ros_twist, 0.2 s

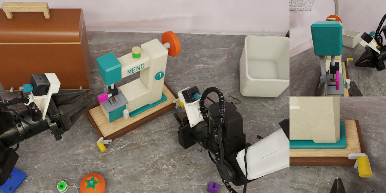R 373 -122 43, 75 48 -45, 53 -85 -2, 0. L 334 111 171, 51 -86 0, -86 -51 0, 28. Camera -29 0 681, 59 -4 -81, -2 -100 4

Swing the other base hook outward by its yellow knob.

right_twist: {linear: {x: 0.080, y: 0.013, z: 0.024}, angular: {x: 0.03, y: -0.01, z: 0.01}}
right_gripper: {position: 0.000}
left_twist: {linear: {x: 0.000, y: 0.000, z: 0.000}, angular: {x: 0.00, y: 0.00, z: 0.00}}
left_gripper: {position: 0.028}
